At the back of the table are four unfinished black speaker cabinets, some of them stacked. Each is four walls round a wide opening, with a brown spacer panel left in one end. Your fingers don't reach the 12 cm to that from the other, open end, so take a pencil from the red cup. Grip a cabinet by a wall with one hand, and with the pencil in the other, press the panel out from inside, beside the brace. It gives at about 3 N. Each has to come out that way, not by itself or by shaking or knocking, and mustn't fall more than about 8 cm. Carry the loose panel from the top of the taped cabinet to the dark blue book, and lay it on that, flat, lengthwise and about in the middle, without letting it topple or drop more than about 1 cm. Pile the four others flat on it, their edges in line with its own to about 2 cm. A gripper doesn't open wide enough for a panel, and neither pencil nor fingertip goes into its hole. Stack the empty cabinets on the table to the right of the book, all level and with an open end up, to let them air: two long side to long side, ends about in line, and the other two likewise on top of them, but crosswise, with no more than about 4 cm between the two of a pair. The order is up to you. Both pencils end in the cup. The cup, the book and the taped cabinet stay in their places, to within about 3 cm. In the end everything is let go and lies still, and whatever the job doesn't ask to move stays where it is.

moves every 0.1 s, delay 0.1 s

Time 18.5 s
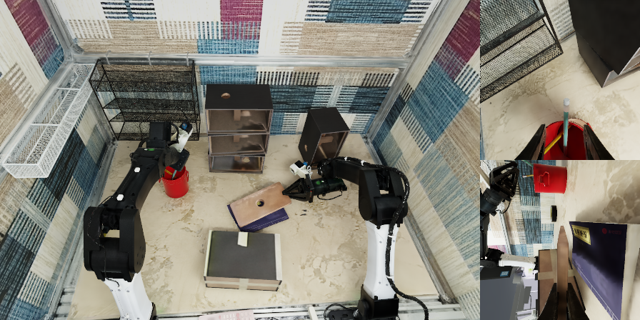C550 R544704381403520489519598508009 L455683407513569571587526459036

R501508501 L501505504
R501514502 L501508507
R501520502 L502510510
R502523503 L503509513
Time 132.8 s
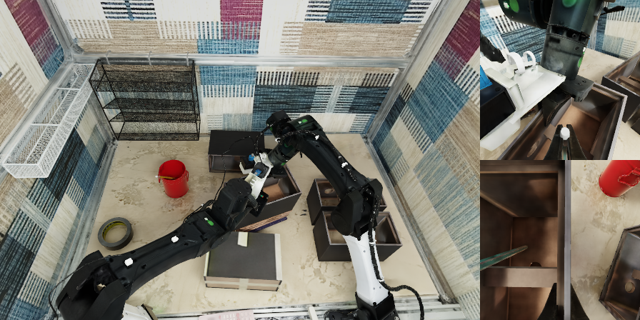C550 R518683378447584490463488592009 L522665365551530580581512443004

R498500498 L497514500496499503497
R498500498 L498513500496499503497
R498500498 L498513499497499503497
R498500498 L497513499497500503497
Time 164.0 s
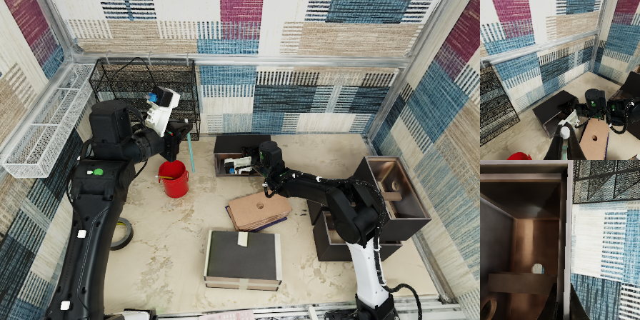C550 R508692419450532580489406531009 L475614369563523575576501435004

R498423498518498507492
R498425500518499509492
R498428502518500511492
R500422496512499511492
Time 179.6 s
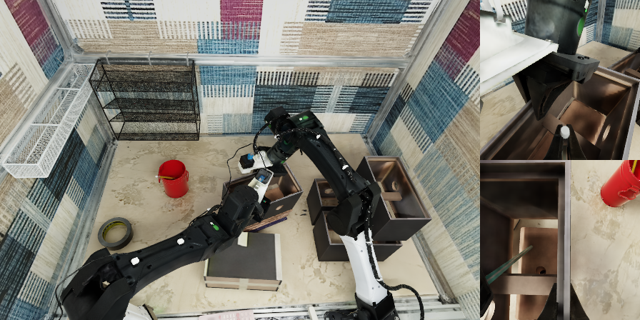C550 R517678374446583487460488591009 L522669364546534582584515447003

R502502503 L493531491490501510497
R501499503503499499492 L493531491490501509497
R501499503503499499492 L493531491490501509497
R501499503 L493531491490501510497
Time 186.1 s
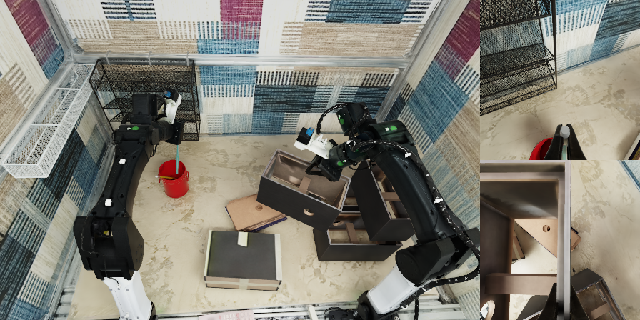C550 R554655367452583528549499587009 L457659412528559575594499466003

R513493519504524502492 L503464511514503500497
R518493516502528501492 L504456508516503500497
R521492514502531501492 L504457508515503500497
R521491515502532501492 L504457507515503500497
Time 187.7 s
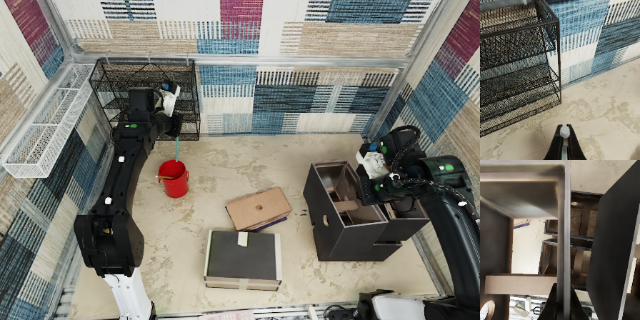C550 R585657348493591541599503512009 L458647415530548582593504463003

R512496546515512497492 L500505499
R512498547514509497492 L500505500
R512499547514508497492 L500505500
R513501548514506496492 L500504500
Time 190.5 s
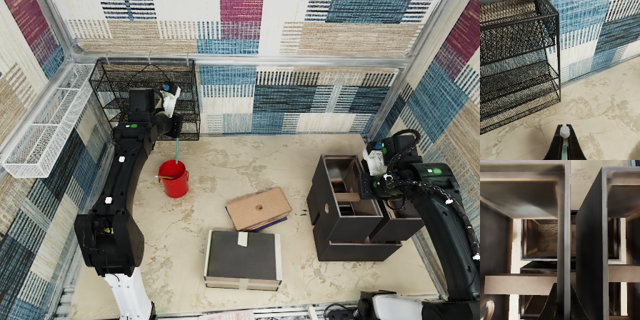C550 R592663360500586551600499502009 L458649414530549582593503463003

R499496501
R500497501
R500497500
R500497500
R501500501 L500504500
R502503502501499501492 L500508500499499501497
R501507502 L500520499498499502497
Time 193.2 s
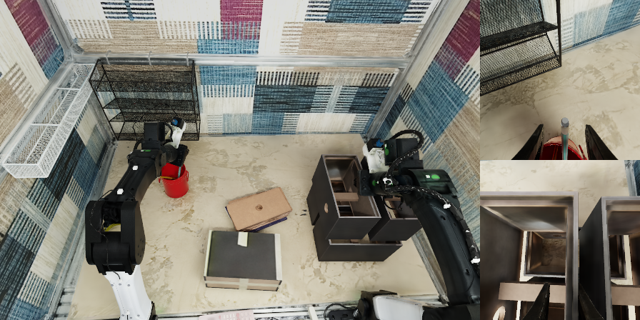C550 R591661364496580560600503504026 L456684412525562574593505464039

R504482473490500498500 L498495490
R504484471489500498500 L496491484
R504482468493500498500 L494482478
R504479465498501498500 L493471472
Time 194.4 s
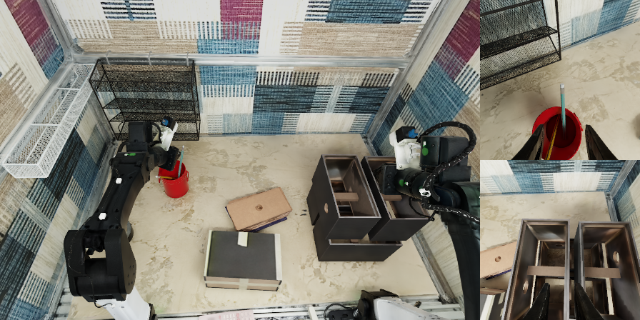C550 R592637354495567574600502504026 L452672398524564573593506464039

R503511488493501498500 L498483483
R503508490494501498500 L498482483
R502505492496501499500 L498482484
R501502495 L498483486
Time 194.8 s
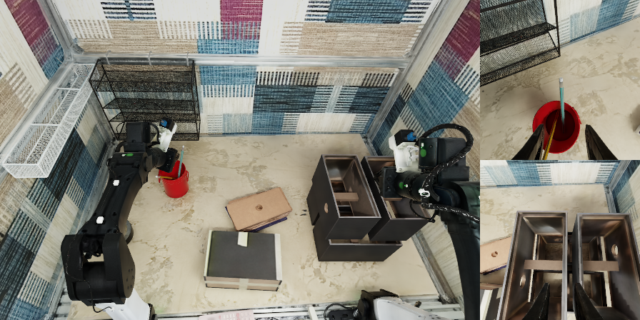C550 R593640351498571570600501503026 L452670395524564573593506464039

R500500497 L499486488
L499487490
L500488491
L500487491
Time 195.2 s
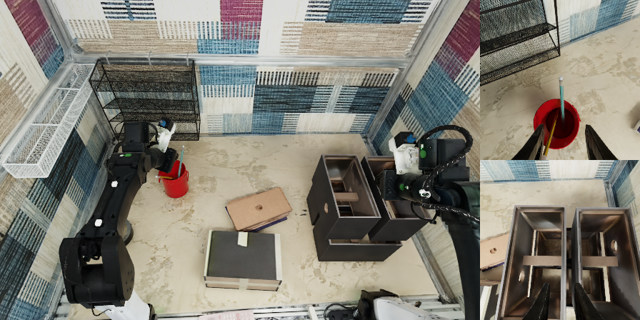C550 R593640350498572569600501503026 L451670395524565572593506464039

L500487491
L500488493
L500493495
L501499498
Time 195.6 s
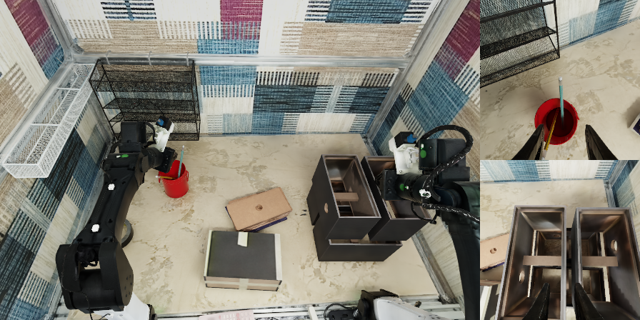C550 R593640350498572569600501503026 L451666392525563574593506463039

L500503500
L500503500
L500502501
L500502501
L499503501
L500502501
L500502501
L499502501
L499502501
L500502501
L500502501
L500502501
L499502501
L499502501
hold
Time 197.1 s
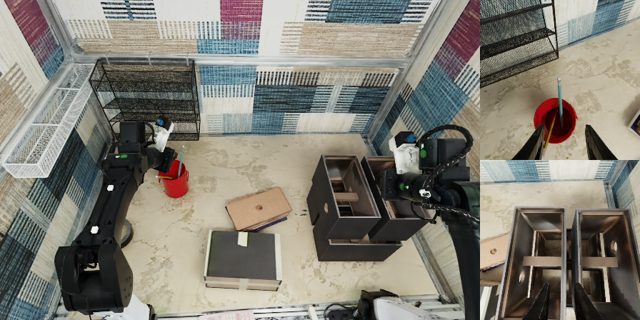C550 R593640351498572570600501503026 L451666392526563573593505463039

L500502501
hold
hold
hold
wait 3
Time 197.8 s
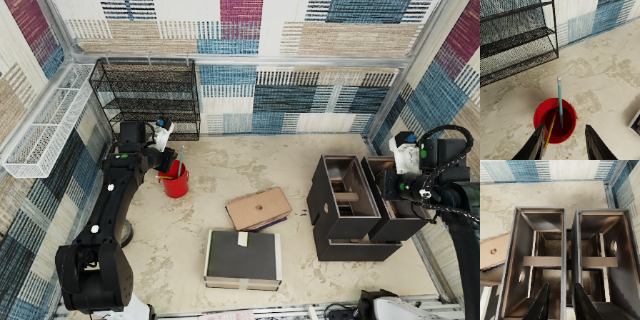C550 R593640351498572570600501503026 L451666392526563573593505463039

hold
hold
hold
hold
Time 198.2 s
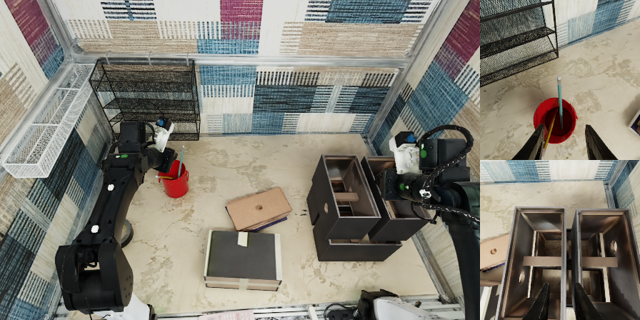C550 R593640351498572570600501503026 L451666392526563573593505463039

hold
hold
hold
hold
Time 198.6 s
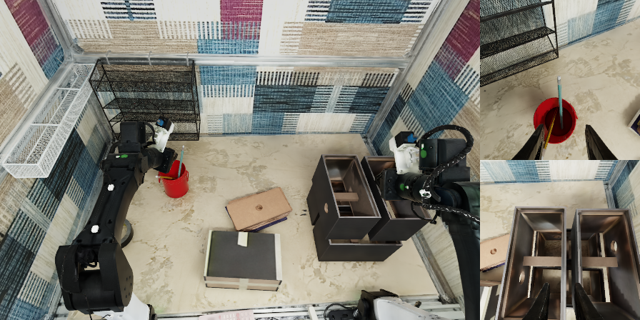C550 R593640351498572570600501503026 L451666392526563573593505463039

done
